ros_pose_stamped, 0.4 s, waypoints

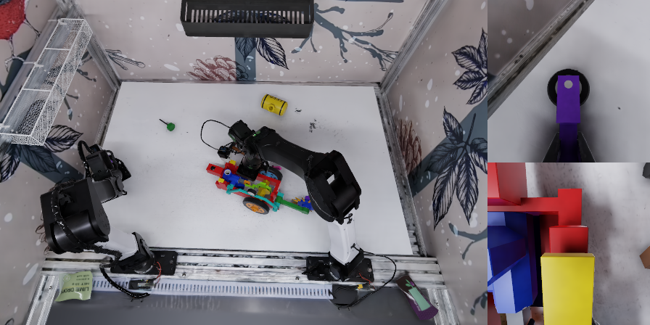R 302 -11 39, 6 15 -99, 93 -37 0, 12. L 308 472 18, 58 39 -71, 57 -82 1, 14. Camera -100 -22 908, 45 3 -89, 4 -100 -1
right_pose: {position: {x: 0.3017, y: -0.0114, z: 0.0395}, orientation: {x: -0.824, y: -0.561, z: -0.068, w: 0.045}}
right_gripper: {position: 0.0119}
left_pose: {position: {x: 0.3077, y: 0.4716, z: 0.0177}, orientation: {x: -0.883, y: -0.280, z: -0.362, w: 0.108}}
left_gripper: {position: 0.0137}

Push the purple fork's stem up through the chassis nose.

right_pose: {position: {x: 0.3018, y: -0.0105, z: 0.0441}, orientation: {x: -0.821, y: -0.560, z: -0.094, w: 0.060}}
right_gripper: {position: 0.0000}
left_pose: {position: {x: 0.3058, y: 0.4662, z: 0.0336}, orientation: {x: -0.884, y: -0.279, z: -0.360, w: 0.108}}
left_gripper: {position: 0.0000}
